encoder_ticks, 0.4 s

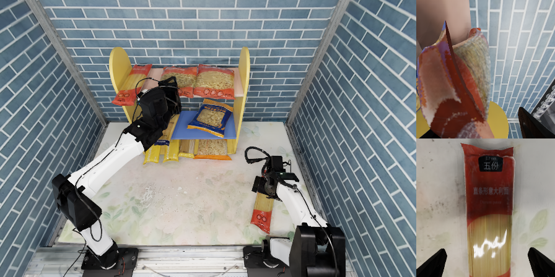R joints -3 70 41 -44 6 17, 242 -333 80, 29 -11 -95, -37 -93 0, 92. L joints -35 102 102 0 -26 -92, 486 54 449, 99 -16 0, 0 3 100, 74. Camera -123 -65 881, 64 -1 -77, -1 -100 0
2014,2840,2518,1547,2114,2245,92,1650,3204,3210,2045,1755,1002,74

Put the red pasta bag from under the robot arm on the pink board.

2007,2931,2433,1692,2108,2241,92,1646,3199,3185,2020,1750,1008,82
